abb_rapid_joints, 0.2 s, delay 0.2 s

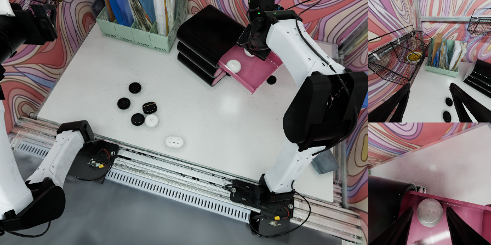R joints 23 111 97 -45 16 38, 468 -159 159, 56 -7 -82, -30 -95 -13, 59. L joints 26 35 68 -50 11 3, 198 362 387, 93 23 -27, 24 -97 0, 72. Camera -96 -66 696, 38 10 -92, 28 -96 0
T_ROB_R: MoveAbsJ [23.0,111.4,97.1,-45.2,16.1,37.8], vmax, fine, tool0;
T_ROB_R: g_MoveTo 59.3;
T_ROB_L: MoveAbsJ [25.9,35.1,68.4,-49.7,11.4,3.2], vmax, fine, tool0;
T_ROB_L: g_MoveTo 71.7;

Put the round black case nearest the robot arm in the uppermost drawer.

T_ROB_R: MoveAbsJ [23.2,106.7,101.8,-54.7,14.8,36.5], vmax, fine, tool0;
